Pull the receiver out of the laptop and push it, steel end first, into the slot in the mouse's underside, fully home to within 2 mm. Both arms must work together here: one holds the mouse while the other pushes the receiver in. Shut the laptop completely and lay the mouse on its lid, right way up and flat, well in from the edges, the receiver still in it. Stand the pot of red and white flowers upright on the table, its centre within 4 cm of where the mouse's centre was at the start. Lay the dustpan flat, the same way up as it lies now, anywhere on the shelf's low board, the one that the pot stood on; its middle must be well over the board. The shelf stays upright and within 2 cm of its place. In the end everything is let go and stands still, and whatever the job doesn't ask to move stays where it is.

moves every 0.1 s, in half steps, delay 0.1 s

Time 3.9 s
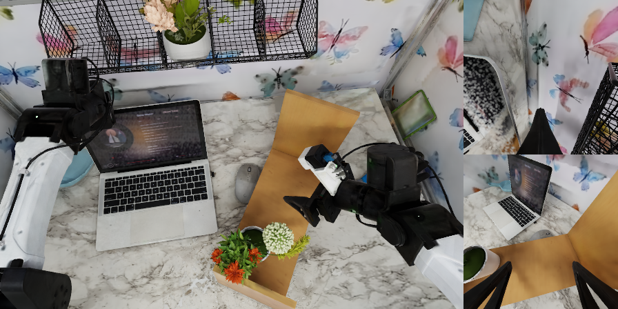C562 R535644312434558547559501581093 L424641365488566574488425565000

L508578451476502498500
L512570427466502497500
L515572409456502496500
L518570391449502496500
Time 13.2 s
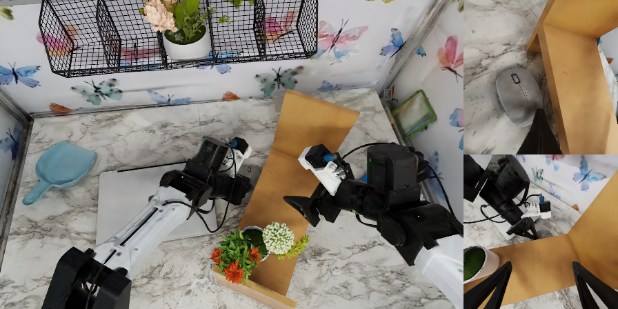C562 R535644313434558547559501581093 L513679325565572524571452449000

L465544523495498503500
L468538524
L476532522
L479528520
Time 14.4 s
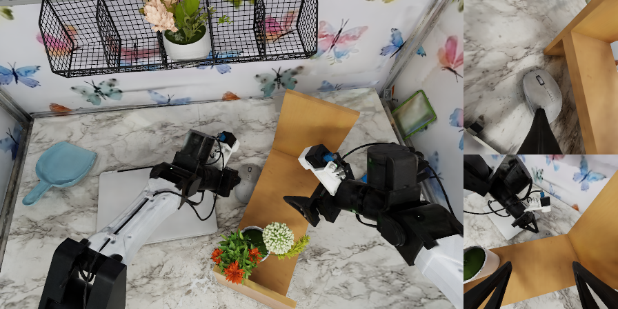C562 R535644313434558547559501581093 L506681331564573525573453450000

L496522493
L498520492
L499518494
L499518494
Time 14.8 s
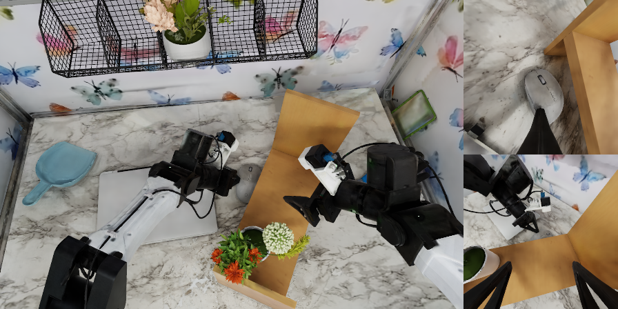C562 R535644313434558547559501581093 L506682332565572524572452449000

L498516492
L496516493
L498508497
L500486504
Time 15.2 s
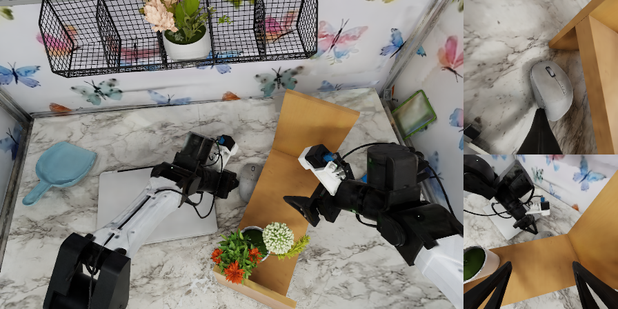C562 R535644313434558547559501581093 L505687330563575520573451452000

L504474507510500497500
L503474510510500497500
L505472509510500497500
L506466513510500497500
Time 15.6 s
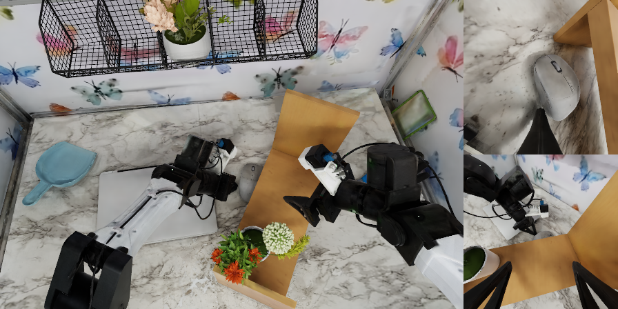C562 R535644313434558547559501581093 L504688329562576520574451453000

L504466511510500497500
L505470509507500496500
L504474507507500496500
L503484505
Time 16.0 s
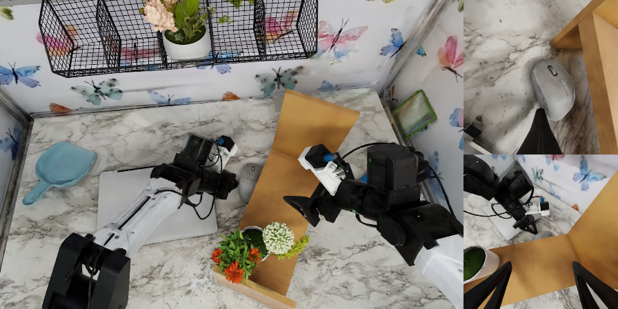C562 R535644313434558547559501581093 L505685331563574523573452451000

hold
L501506497
L500508496
L500508496
L497470499518508499500
L498434504537518496500
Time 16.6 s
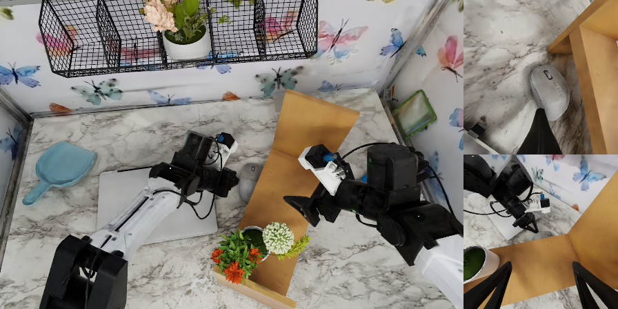C562 R535644313434558547559501581093 L505683331564573524573453450000

L486424492553530496540
L481422488567538495540
L487454487571544497540
L494484494572546499540
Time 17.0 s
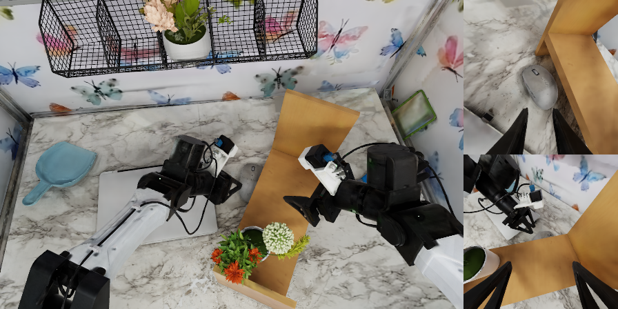C562 R535644313434558547559501581093 L503675327568567530565465432042

L511498503572548499540
L518496503573550498528
L522480505578552497512
L524476504580552496505
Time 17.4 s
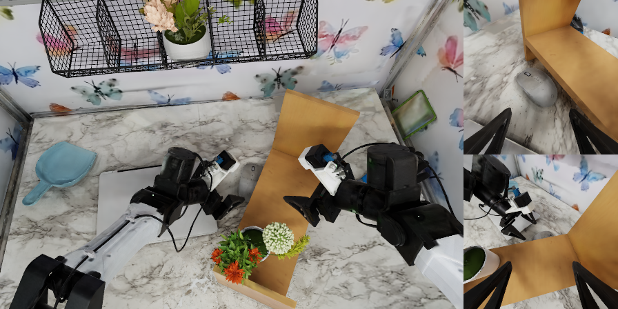C562 R535644313434558547559501581093 L504675325576556533545493411092

L520482502575550497500
L519490500571546497500
L521506504560540499500
L522524505550534498500
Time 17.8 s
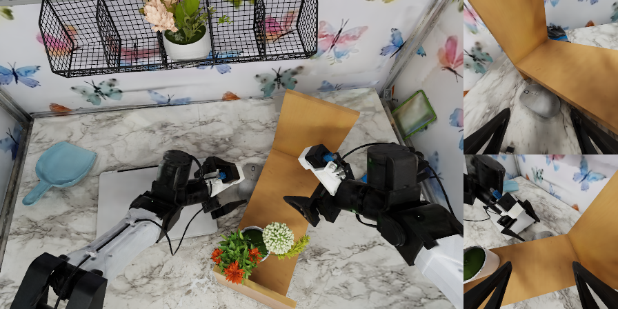C562 R535644313434558547559501581093 L508669325584542534524526407092

L527548507535528500500
L534558510523522500500
L538550512516516500500
L541536517513512499500
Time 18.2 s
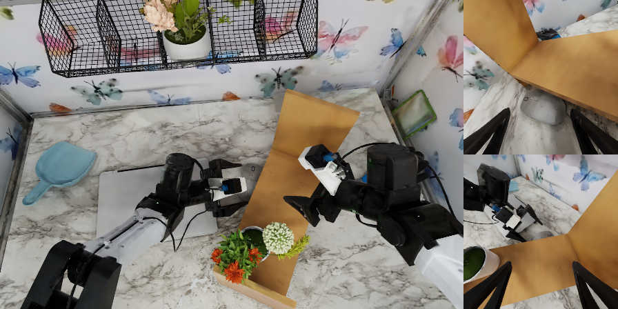C562 R535644313434558547559501581093 L510676326587539531515538409092

L543526514511510498500
L542526512506508499500
L536530509
L530534510
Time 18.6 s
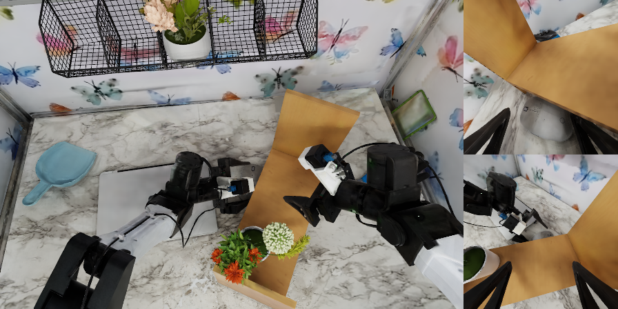C562 R535644313434558547559501581093 L516676328588536529512543411092

L521532508
L515528505
L511526503
L511526503
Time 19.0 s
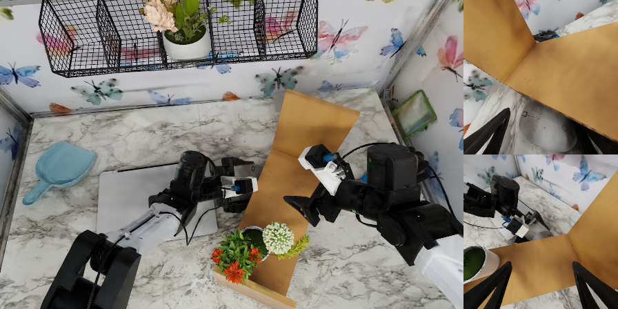C562 R535644313434558547559501581093 L517677328589536529511543411092

L511526503
L511526503
L508524502
L503516501
L499506503
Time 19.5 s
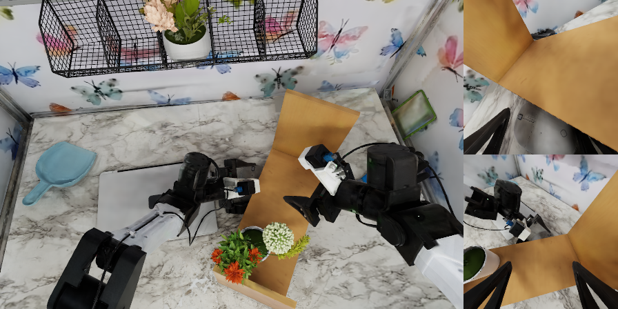C562 R535644313434558547559501581093 L519681328589537528510542410092

L498498504
L499496503
L498498504
hold
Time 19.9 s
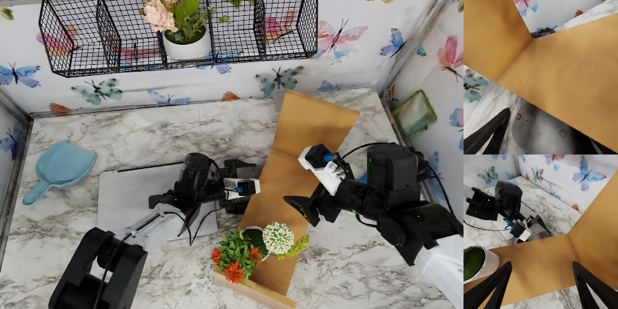C562 R535644313434558547559501581093 L519681328589537528511543410092

hold
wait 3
L492502507498496501500
L487504513498490501500
L478506522497482502500
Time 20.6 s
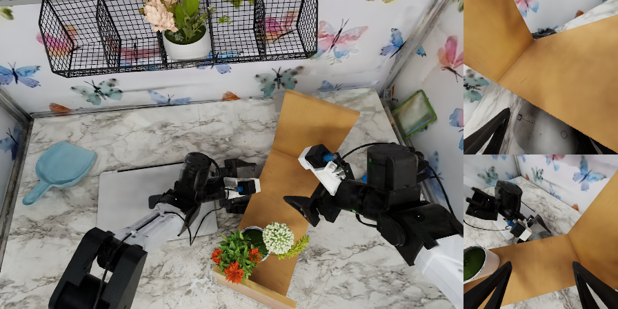C562 R535644313434558547559501581093 L519680329588537529511543410092

L473508528498476504500
L463510532491468505500
L453512531488460507500
L445514529480454510500
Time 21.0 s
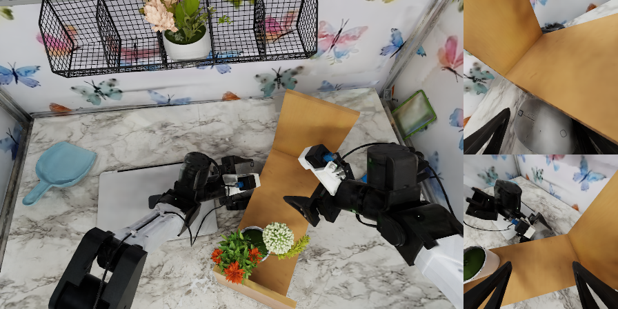C562 R535644313434558547559501581093 L517681333584539538521541411092

L439510527477448509500
L435500528473446509500
L431496525469444511500
L432494522467446511500
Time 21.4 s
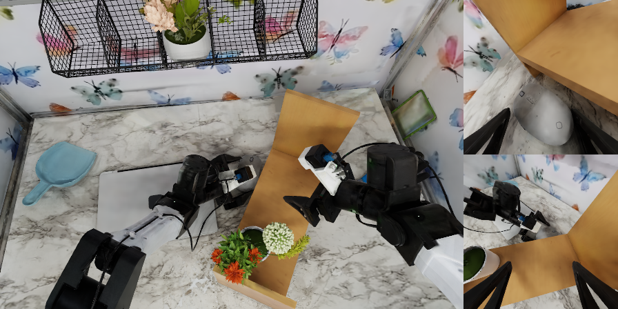C562 R535644313434558547559501581093 L511684337574546549538533413092

L432492520467448511500
L444490515475458508500
L452488513481466507500
L463484508489478504500
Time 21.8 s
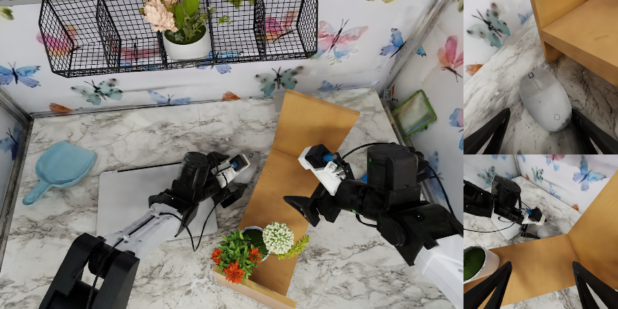C562 R535644313434558547559501581093 L505686340561556556554522419092

L471482506493484504500
L476482503496490505500
L476480503499492505500
L476480503499494505500
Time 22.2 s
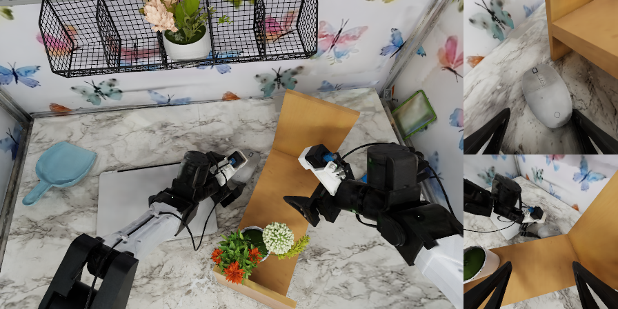C562 R535644313434558547559501581093 L503686340558558557558519421092

L478480502500494507500
L481480504500496504500
L490480503
L501484502
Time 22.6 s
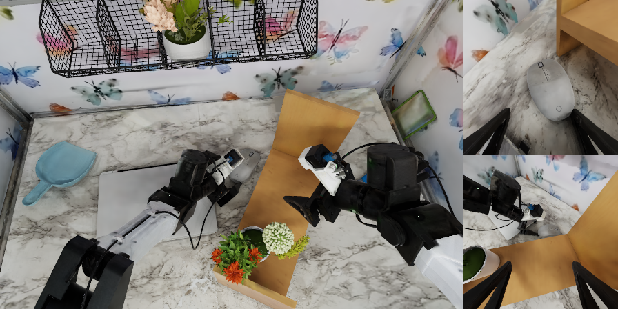C562 R535644313434558547559501581093 L500686341554561558561519423092

L507486500
L509492499
L508494498
L506496499
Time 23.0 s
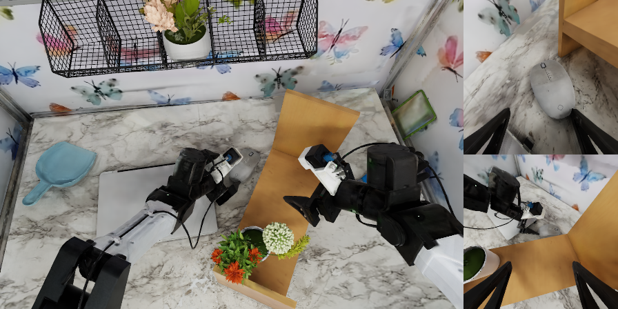C562 R535644313434558547559501581093 L499684341554561559561520423092

L506496499
L506496499
L506496499
L506496499
L504498500
L504498500
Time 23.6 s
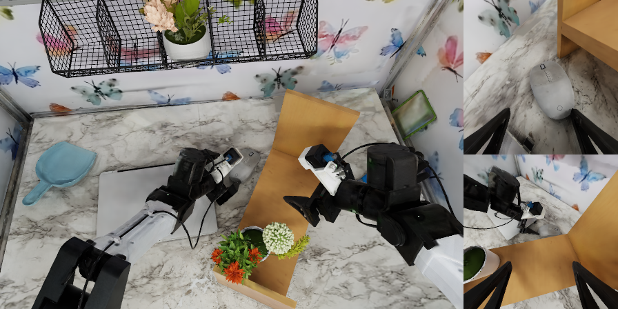C562 R535644313434558547559501581093 L500684341554560559561520423092

hold
hold
hold
L502510492488490500500
L503518486474482499500
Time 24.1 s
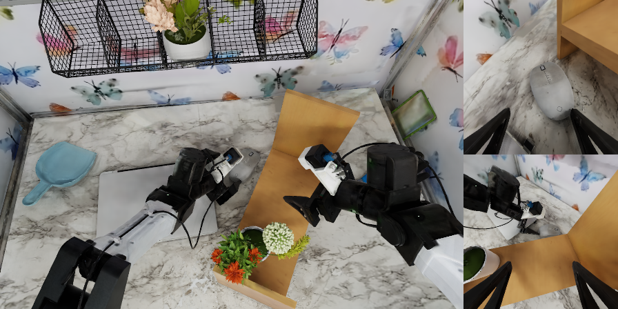C562 R535644313434558547559501581093 L500684341555560559561520423092

L512518486461474498490
L526514489453468496490
L535514500453466496494
L532534502449466496500
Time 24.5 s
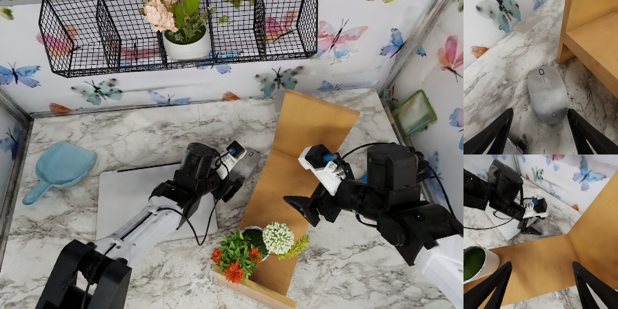C562 R535644313434558547559501581093 L504680341552564556568509427083

L523566503449468500500
L510596501448472503500
L501606497456478508500
L499596498465482507500
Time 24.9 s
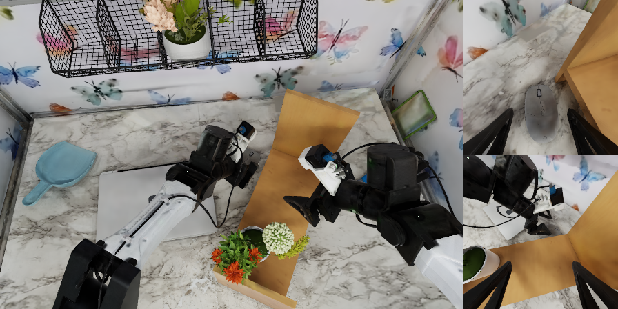C562 R535644313434558547559501581093 L510677346551568553575495434083

L496578493473488509500
L494566490480490510500
L493560488485492509500
L493560488485494509500
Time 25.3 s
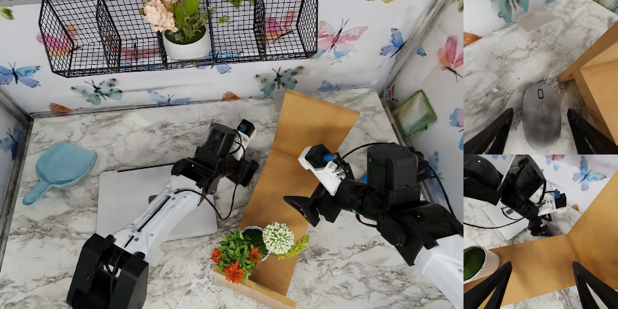C562 R535644313434558547559501581093 L511680347549572550578490438083

L493558488486494508500
L494558490486496508500
L494552490488496507500
L496538493491498505500
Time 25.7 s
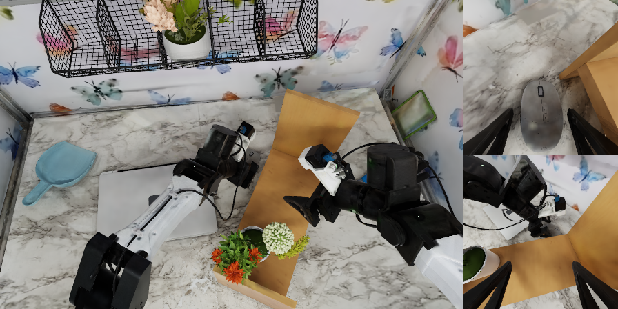C562 R535644313434558547559501581093 L510686346546575547579489440083

L498514497
L501496502
L501492502
L501494502
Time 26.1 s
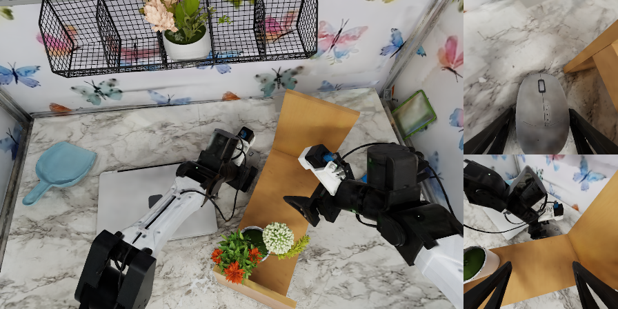C562 R535644313434558547559501581093 L510688345545577546580489441083

L501494502
L501494502
L501494502
L501494502
L501494502
L501494502
L501494502
L501494502
L501496502
L501496502
L501496502
L501496502
L501496502
L501496502502500499468
L501496502500500500468
L500498500500500500482
L500498500500500500489
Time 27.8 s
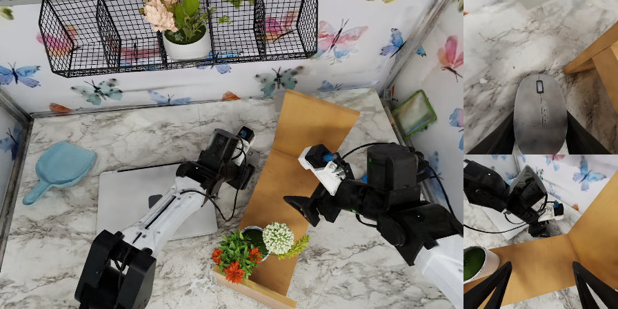C562 R535644313434558547559501581093 L510688345545577546580489441063

L500498500500500500489
L500498500500500500489
L495464499502500499490
L489432497504500500490
R488508496500490493460 L478394502508498498490
R476518491501482483460 L466358506513494494490
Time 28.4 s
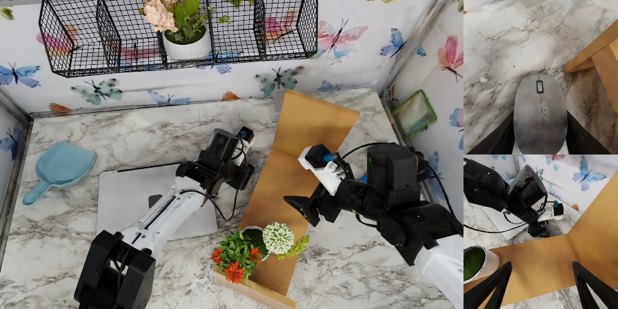C562 R535644313434558547559501581084 L509687345544577545580489441063

R438528491502464473460 L443356502516488492490
R411534493503450466481 L416374497516478492490
R398542501501444462490 L374430478507468496490
R403548505499446463500 L352476468501460497490
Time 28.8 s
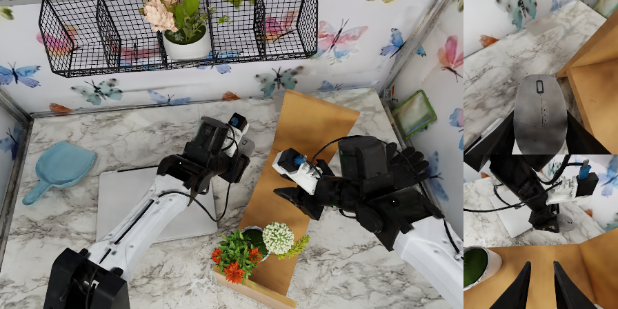C562 R524647312433565535542494591035 L503668343544573552582490444063

R423556511494452464500 L344502461499456498490
R438562517493458465500 L345502460501454497490
R446566523490462468500 L357492467507456496490
R452568524489466469500 L365486474510458494490
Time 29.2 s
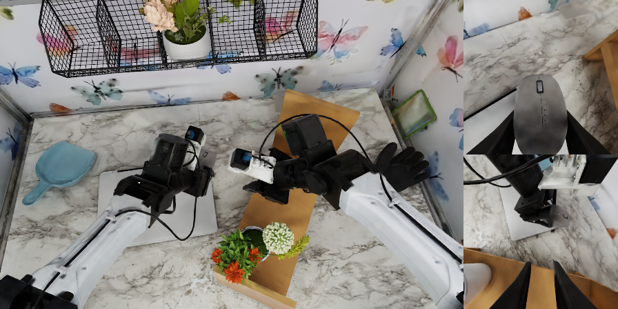C562 R508654318437575519516489598035 L478671334531577555592489463063

R455570527488470472500 L378494480511464496490
R460572527487472475500 L387510484510468497490
R471578525487478478500 L404534483503474498490
R478584525486482480500 L415550479502476499490
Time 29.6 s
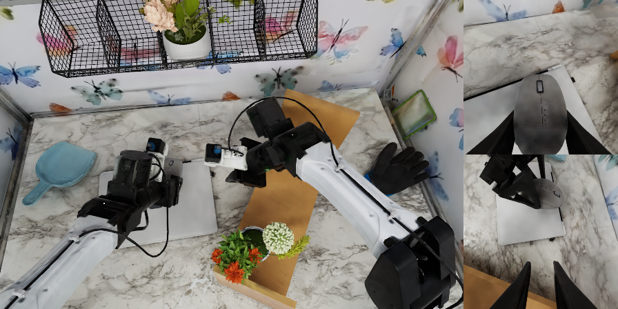C562 R498663327442581508500490599035 L459674329521577561597489480063

R485588525485486483500 L437542484502482499490
R484588528486490485500 L453526488502486499490
R487582524488492488500 L473502502506492499490
R490576518489494490500 L483494506506494499490
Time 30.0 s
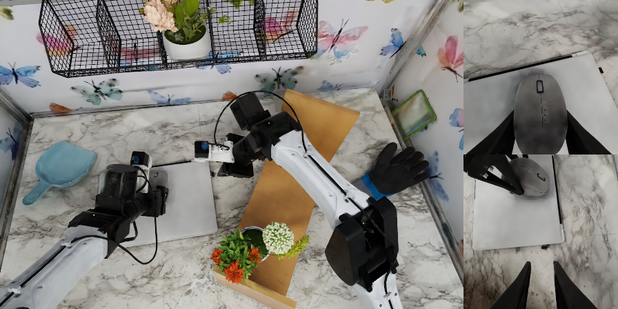C562 R493674335446584503494492599035 L450681325516579560599489488063

R496562505489496490500 L485496502506496499490
R499550498490498492500 L486500499
R504536488490498492500 L485500498
R507526484491498494500 L487498498
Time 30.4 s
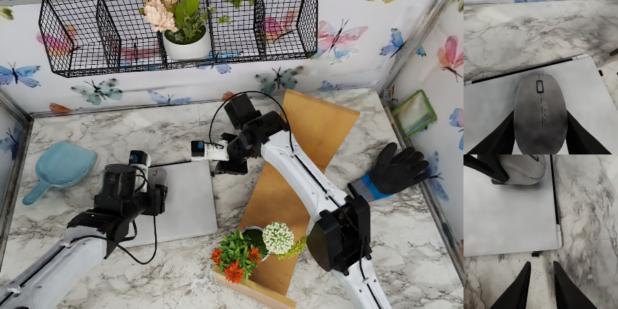C562 R490682340447585502493493599035 L449681326516577561599489488063

R507520484491498494500 L490498499
R507518484492498495500 L494494501
R507520484492498495500 L498492501
R507522484491498494500 L498492501
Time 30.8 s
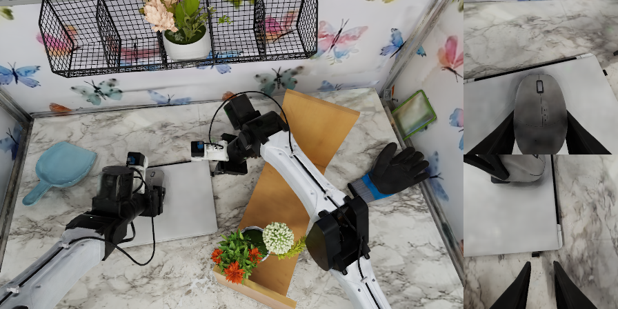C562 R490682339448585502492493599035 L448682325516577562599489489063

R506516487492498495500 L500496500
R504510491
R503510493
R501504497 L499504498
